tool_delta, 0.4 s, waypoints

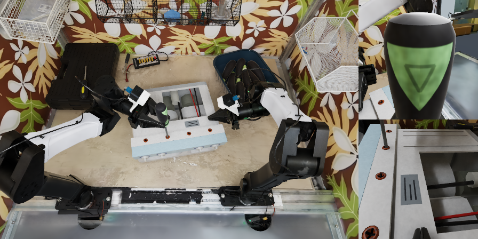R 126 653 361, -93 37 -4, -5 -3 100, 0. L -39 545 291, 90 0 -43, -43 1 -90, 29. Camera 834, 1 88 48, 100 -1 0

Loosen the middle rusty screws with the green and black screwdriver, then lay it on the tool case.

R483493502503493502500 L492501500497500497471
